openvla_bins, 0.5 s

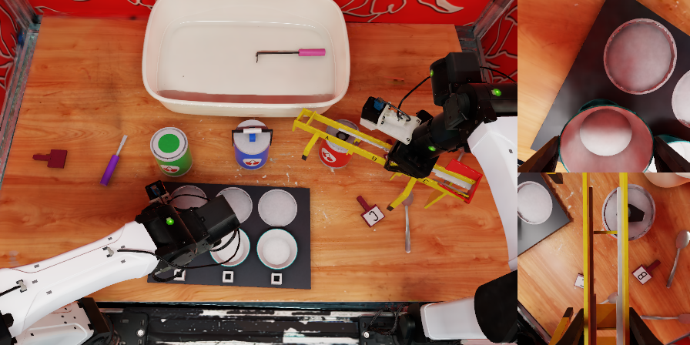R 250 -28 761, -25 23 94, 54 -77 33, 36. L -149 133 806, -14 13 98, 89 -42 18, 81. Camera 860, 3 -37 -93

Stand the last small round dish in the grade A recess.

128 128 128 128 128 128 0 128 129 130 128 128 128 116
